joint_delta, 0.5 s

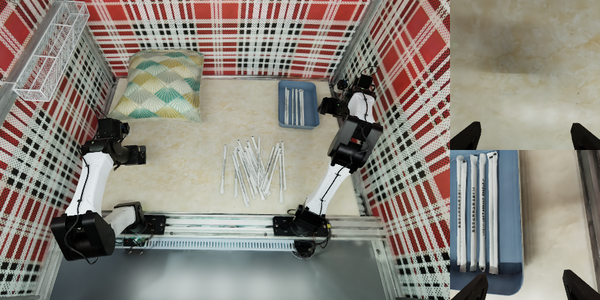R joints -25 119 98 -46 -20 -13, 469 -461 100, 47 15 -87, -10 -97 -22, 69. L joints 9 59 47 -57 2 3, 223 331 126, 36 2 -93, 8 -100 0, 86. Camera -186 -32 944, 48 1 -88, 1 -100 -1

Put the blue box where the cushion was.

R499489502499487498501 L500500500500500500501
